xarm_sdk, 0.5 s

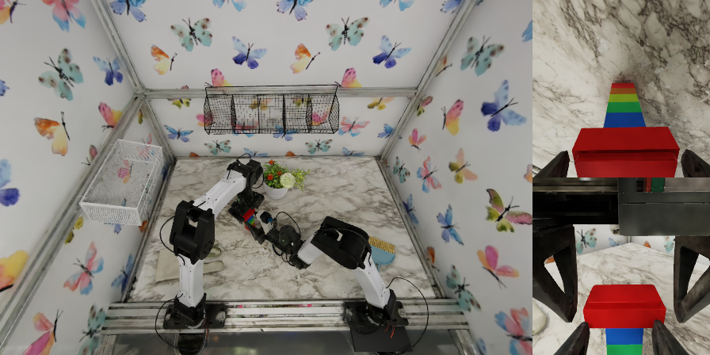R 315 117 101, 64 77 -2, 77 -64 0, 54. L 333 132 118, -4 -4 -100, 76 -65 -1, 85. Camera -117 65 897, 63 -1 -78, -1 -100 0
right.set_servo_cartesian([315.2, 117.1, 100.6, 178.4, -89.1, 51.6])
right.set_gripper_position(505)
left.set_servo_cartesian([332.7, 131.9, 118.0, -179.6, 3.1, 49.8])
left.set_gripper_position(795)

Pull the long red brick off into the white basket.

right.set_servo_cartesian([315.0, 116.0, 79.4, 172.0, -86.5, 58.0])
right.set_gripper_position(500)
left.set_servo_cartesian([332.1, 132.2, 115.1, -180.0, 2.9, 50.4])
left.set_gripper_position(800)
